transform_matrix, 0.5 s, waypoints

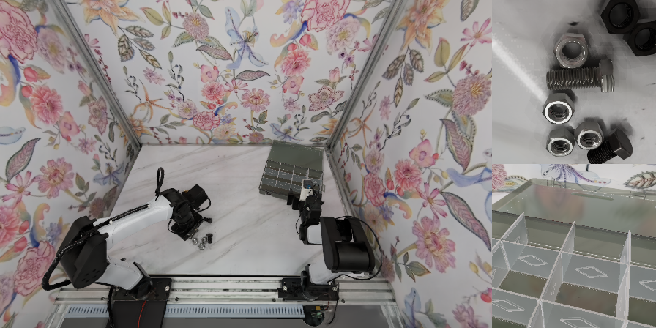R 370 -321 105, 95 -7 -30, -6 -100 4, 95. L 189 145 91, 1 -1 -100, 81 -58 2, 51. Camera -135 -69 899, 64 0 -77, 0 -100 0
right matrix: 0.300 -0.058 0.952 0.370 0.024 -0.997 -0.068 -0.321 0.954 0.043 -0.298 0.105; gripper: 0.095
left matrix: 0.585 0.811 0.010 0.189 0.811 -0.585 -0.013 0.145 -0.005 0.015 -1.000 0.091; gripper: 0.051

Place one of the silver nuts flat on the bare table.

left matrix: 0.578 0.816 -0.009 0.183 0.816 -0.578 0.004 0.151 -0.001 -0.010 -1.000 0.091
